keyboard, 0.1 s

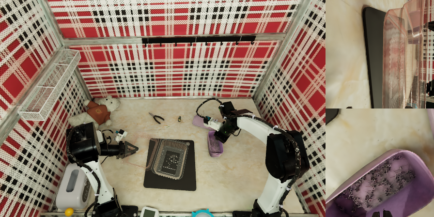R 272 816 502, -15 97 17, 65 -3 76, 5. L -176 850 452, 91 39 17, 41 -91 -10, 48. Camera 899, -2 75 66, 100 3 0

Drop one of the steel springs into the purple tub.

R> x2 L> x1
